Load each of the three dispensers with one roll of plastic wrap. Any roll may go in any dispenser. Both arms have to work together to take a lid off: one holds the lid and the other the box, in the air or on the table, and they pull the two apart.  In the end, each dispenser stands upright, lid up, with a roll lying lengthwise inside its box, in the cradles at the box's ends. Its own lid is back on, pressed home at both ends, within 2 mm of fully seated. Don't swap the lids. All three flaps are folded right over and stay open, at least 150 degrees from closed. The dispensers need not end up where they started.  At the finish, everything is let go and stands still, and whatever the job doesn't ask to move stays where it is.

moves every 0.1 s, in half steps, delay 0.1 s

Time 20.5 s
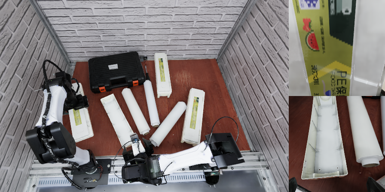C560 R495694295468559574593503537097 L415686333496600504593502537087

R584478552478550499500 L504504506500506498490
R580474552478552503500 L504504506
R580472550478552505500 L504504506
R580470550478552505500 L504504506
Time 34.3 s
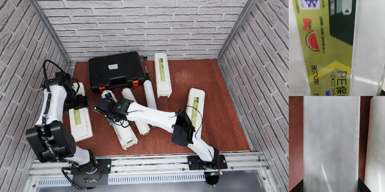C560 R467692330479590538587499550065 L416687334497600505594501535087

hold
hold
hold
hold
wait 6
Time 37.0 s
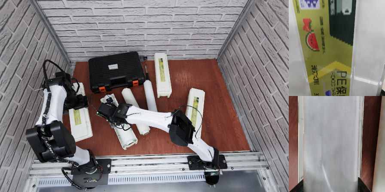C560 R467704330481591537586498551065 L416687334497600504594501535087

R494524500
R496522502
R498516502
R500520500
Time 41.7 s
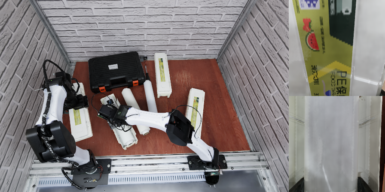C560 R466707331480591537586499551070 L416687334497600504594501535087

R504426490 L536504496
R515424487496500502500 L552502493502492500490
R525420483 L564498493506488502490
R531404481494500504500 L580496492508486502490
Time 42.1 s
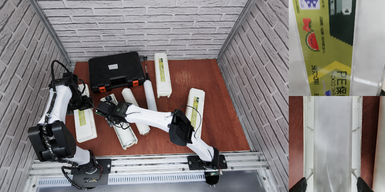C560 R467701331481591537586497550070 L425689333499600501594501534087

R548400494493500518500 L584496492508484502490
R570406507493500530500 L578498494508480502490
R583412514490500538500 L578500494508478504490
R545420520494500536500 L550498496508482504490
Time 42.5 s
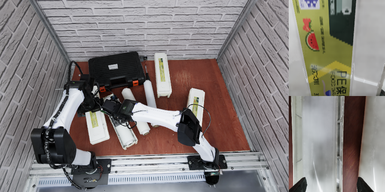C560 R479695331480592534587501549070 L440690331499600502593500536087

R527432521496498540527 L546496498508480504490
R529448515494494542527 L550496498508480504490
R556458511492494542514 L564498497508482504490
R541442514494494540500 L556498497506486502490
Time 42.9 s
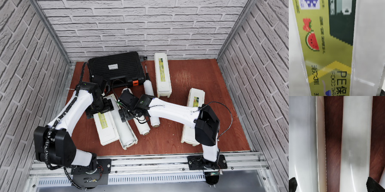C560 R490694335471591530588513546096 L451691330498600503592501540087

R533428524498494546500 L550502498506482504490
R529432519498492546500 L550506500506482504490
R540444510496490544500 L552510501504484504490
R536446510498492540500 L548508504504486504490
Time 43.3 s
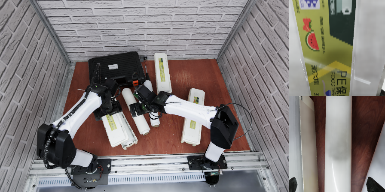C560 R500691340459587529587527542096 L461692328498600504590501543087

R514444505500490534500 L528504507506486504490
R504444500503488530500 L517508511506488504490
R502448496503488528500 L511512513508490502490
R508452494501490526500 L511518513506492502490
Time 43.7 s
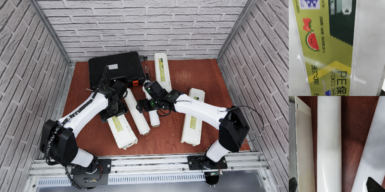C560 R505690343452583527584535541096 L465694328497600504588501547087

R510452498503492524500 L510522508506494504490
R504450498503492524500 L506522506504496504490
R498452494505490520500 L502516504504496504490
R493454490505490518500 L498514506504496504490
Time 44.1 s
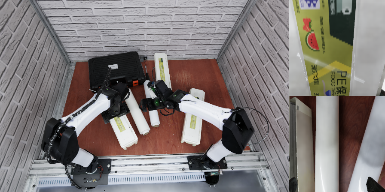C560 R508689344448581527583540540096 L467696328498600504587500549087

R491454490505492516500 L498516506504498504490
R491456490505492516500 L496520504502498506490
R491456490505492514500 L496520504502498506490
R491456490505492514500 L496514504
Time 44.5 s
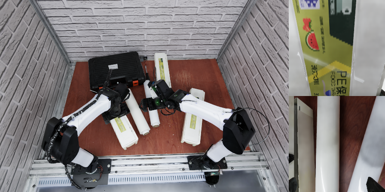C560 R508689344446580526581541541096 L467699328497600504587500549087

R492460492505494512500 L496508504
R494474496504496508500 L496504504
R496492498 L494504504
R498504500 L494504502
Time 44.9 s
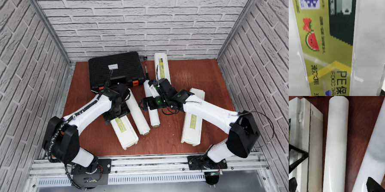C560 R507683343441576527578545544096 L467699329497600505587500550087

R500506500 L496502502
R500506502
R500506502
R500506502
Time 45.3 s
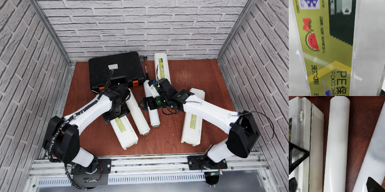C560 R507683343441576526578545544096 L467700329495600506587501550087

R500506502
R502506502
R500504502
R500506500
R500506500
R500504500
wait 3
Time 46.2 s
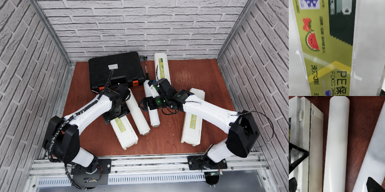C560 R507683343441576526578545544096 L467700329495600506587501550087

hold
L498502500500502498490
L498506500
L498510500
L498514500
L498518500
L498520500
L500524500
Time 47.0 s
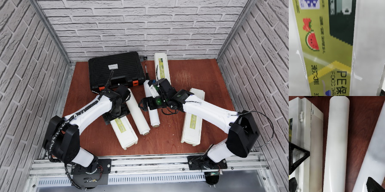C560 R507683343441576526578545544096 L467701329495600506587501550087

L500528500
L500522500
L500522500
L498528500
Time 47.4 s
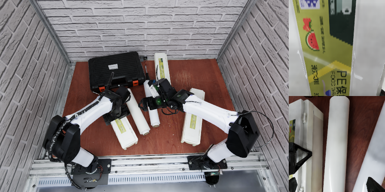C560 R507683343441576526578545544096 L467703329496600506587501549087

L498532500
L498536498
L498538498
L498536496
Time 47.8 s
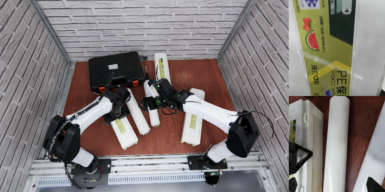C560 R507683343441576526578545544096 L467704329496600507587501549087

L498532496494502498490
L498532496490502496490
L500530496486502493490
L500530498486502493490
